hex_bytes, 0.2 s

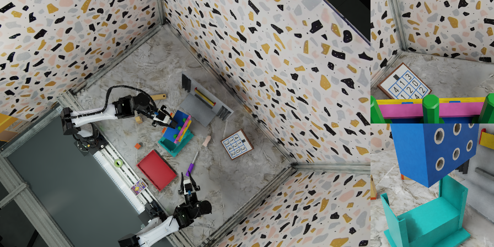R 4 1276 -46, -22 17 96, 97 -1 22, 28. L -49 1153 177, 86 20 -47, -49 5 -87, 22. Camera 1508, 0 99 16, 100 0 0

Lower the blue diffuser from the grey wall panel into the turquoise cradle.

800800800800800800B4380A82680175282B842FFF
